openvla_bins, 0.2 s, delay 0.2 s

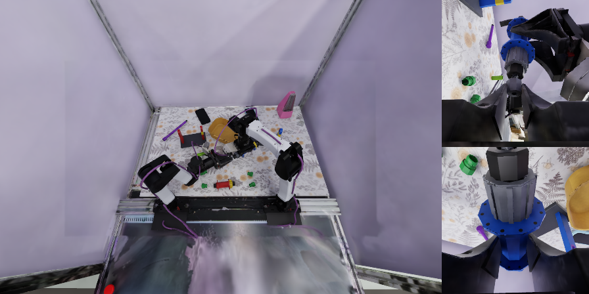R 152 9 917, 6 54 84, -51 -71 49, 34. L 46 66 894, 86 -44 26, 5 -43 -90, 23. Camera 958, -2 -51 -86

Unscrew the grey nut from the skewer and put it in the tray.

127 127 128 127 128 128 0 126 130 128 129 128 127 0
